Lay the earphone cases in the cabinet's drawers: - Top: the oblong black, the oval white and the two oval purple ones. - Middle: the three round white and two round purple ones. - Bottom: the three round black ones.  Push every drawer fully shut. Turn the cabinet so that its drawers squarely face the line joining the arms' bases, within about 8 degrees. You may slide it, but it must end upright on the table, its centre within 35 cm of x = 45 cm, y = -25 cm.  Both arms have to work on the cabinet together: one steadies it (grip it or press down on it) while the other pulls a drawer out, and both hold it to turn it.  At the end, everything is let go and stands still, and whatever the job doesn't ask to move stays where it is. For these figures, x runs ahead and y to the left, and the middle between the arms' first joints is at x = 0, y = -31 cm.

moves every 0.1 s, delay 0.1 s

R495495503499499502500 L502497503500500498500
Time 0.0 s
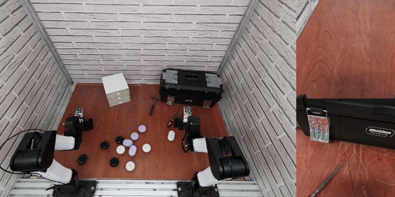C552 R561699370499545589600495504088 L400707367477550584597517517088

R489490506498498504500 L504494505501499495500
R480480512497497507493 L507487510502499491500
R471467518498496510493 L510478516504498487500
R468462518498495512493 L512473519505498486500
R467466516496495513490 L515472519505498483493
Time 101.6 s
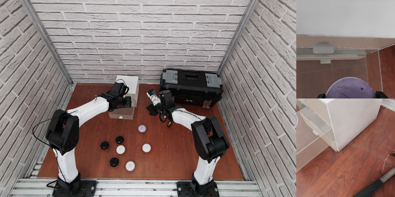C552 R507690384448562560577503564043 L471692389520580557598481493050

R506492503502502500500 L505485519505500496490
R506492503 L505485517505500497490
R506492503 L506486513505500497490
R505493502 L506486510505500497490
R503496501 L506486509504501497490
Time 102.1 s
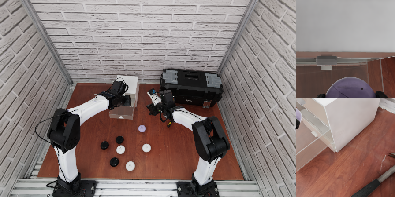C552 R508689384449561561578502563043 L470692392520580557598480494050

L506487508504501497490
L506487508504501498490
R500502500 L505488507504500498490
L503492505503500499490
L502496503
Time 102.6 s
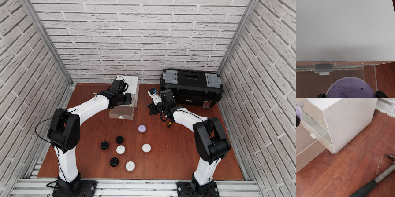C552 R508688385449560562578502562043 L471689394521577560597479493050

L502499501
hold
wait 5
L500503498
L500506497
L499515496499500500490
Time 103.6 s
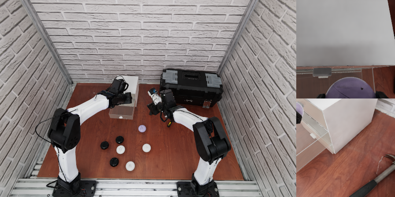C552 R508688385449560562578502562043 L472688395522576561597478493050

L499524495
L498534494497499501490
L498538495497499501490
L499532496
L499525497
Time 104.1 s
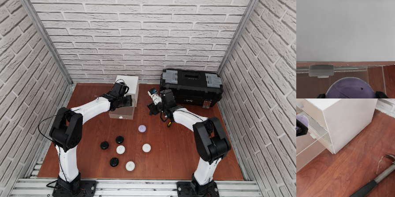C552 R508688385449560562578502562043 L471698394521578559598479493050

L499513498
L499508498
L499507499
L498509501
L498511507
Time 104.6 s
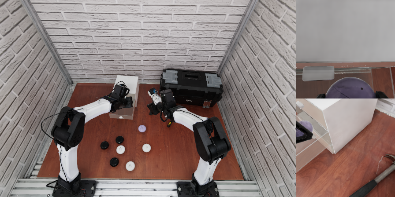C552 R508688385449560562578502562043 L472699395522577560597478493050

L499511513
L501506514
L499503512
L496502506
L496502501
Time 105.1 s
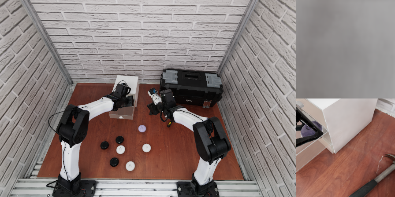C552 R508688385449560562578502562043 L473702400521576561597478493050

L496504498
L496504497
L496504497498500501514
L496504497498500501511
L496504497498500501508
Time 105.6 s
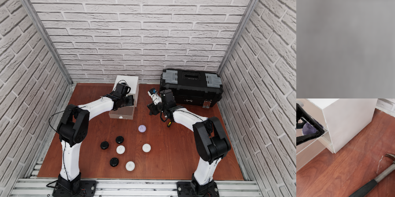C552 R508688385450560562578502562043 L473702400522576561597478493060

L496504497
R499501496 L497501494
R497503492499500499500 L498496491
R495509482497501497504 L498482486
R493514473495502495500 L498468482
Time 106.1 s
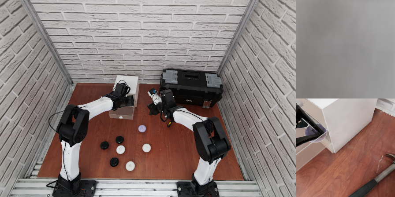C552 R508689384450561562578501562044 L472703399520578559598479494060

R489518463493503494509 L498453478
R489514460493503494507 L498442478501500500500
R492508461495505495510 L499452470501501500500
R493507462495506495507 L499466462499502501500
R494510462495506494510 L497481453497502502500
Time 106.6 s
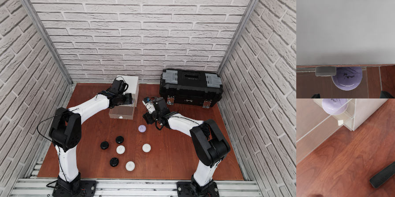C552 R502698369456571554578501562059 L471688392521578558598479492060

R494512462494506494506 L495492449496502503500
R496512463494506494509 L493496448496502504500
R497511465494506494506 L493496450497501504500
R500506473496506496505 L492495451498501503500
R502503479497506497500 L491496453498501503500
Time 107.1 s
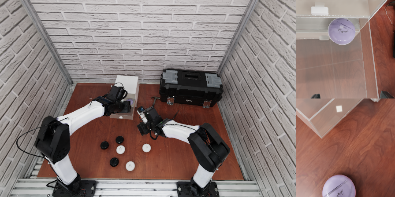C552 R497705356463579548580500560071 L470688373521583552598484487060

R505499488499505498500 L488501453498500503500
R505496493500504499500 L487504454498500503500
R505494496501503500500 L486507454497500503500
R505493496 L487507455497500503500
R504493496 L487507456498500503500
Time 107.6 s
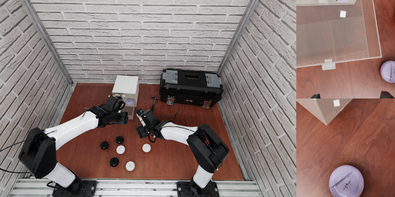C552 R497706354466581548582500558072 L466691356519586547598487484060

R504493496 L486508455498500503500
R502494497 L485509455498500503500
R501497498 L485509455498500503500
L485510457497500503500
R501502499 L486510460497500503500
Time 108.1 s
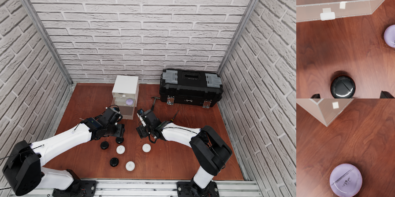C552 R498704353466580549582500557072 L462695340519588543597489480060

L487508469498499503500
L488507473499498503500
L489506477499498503500
L489506479499498503500
L489505482499498502500
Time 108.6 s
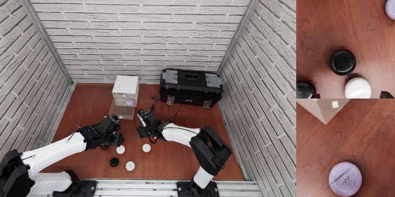C552 R498705353467580549583500556072 L460697329518590539597491477060

L490505484500497502500
L490504487500497502500
L491504488500498502500
L491504488500498502500
L491505487
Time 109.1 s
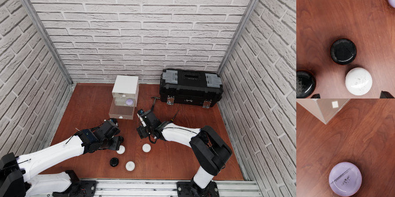C552 R498705353467580549583500556072 L459698325517591538597491477060

L491504488
L491503492500497502500
L492502495500497502500
L493502496500497502500
L494502496
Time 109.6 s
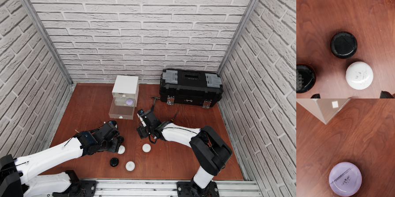C552 R498705353467580549583500556072 L458699323517591537597492477060

L494501497
L495501497
L495501498
L497501498
hold
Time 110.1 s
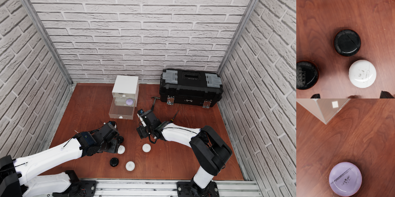C552 R498705353467580549583500556072 L457699322515591538598493479060

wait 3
R498503502
R497506503
R494514507
R492522510
R493522509
R493520509
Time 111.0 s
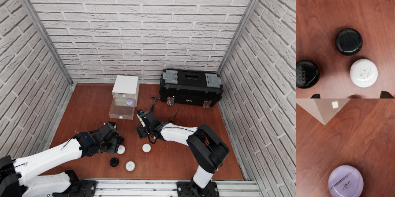C552 R497710354467581549582499557072 L456699322514591538598493479060

R493514509
R492514510
R494513508
R495512507
R496511506
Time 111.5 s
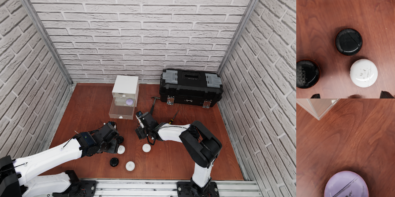C552 R496714355467581549582499557072 L456699322514591538598493479060

R496512506
R497513505
R498514504
R499513503
R499511503
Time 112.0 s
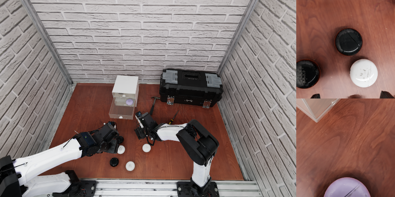C552 R494716357466580550582500557072 L456699322514591538598493479060

R500510502
R501509501
R501509501
R501510500
R501510500
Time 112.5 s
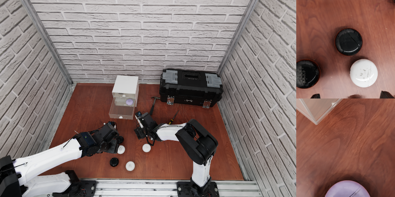C552 R494716357466579550582500557072 L456699322514591538598493479060

R502508500
R502505500
R501501501
hold
hold
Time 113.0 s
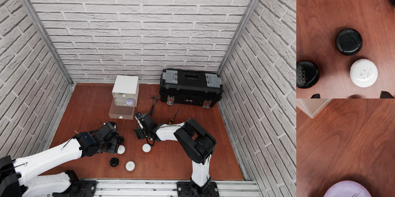C552 R494718357466580549582500557072 L456699322514591538598493479060

R501501500500500500493
R500501500500500500493
R500501500500500500486
R500501500500500500486
R501493500500500500486 L504503499499501501500
R500486500500500500486 L508505498497502502500
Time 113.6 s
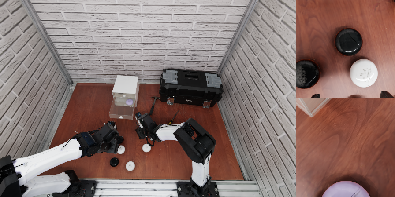C552 R494718357466580549582500557050 L457699322514591538598493479060

R500471500500500500486 L514510496493504505510
R500456500500500500493 L519513497490504507510
R499449501501500501493 L519509498491504506506
R496441504503501502493 L515505498493502505500
R497442504 L510504497494501504500
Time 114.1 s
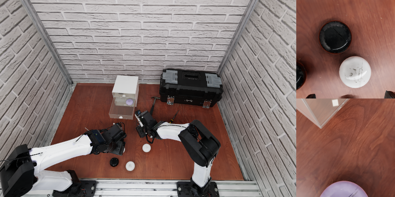C552 R494709357466580549582500557050 L462704321510595529596498473069

R499445503 L508504498495501504500
R497446507501504501490 L505502499496500503500
R493446509501506502490 L502501499497500502500
R486457516501510504490
R481468521502513506490
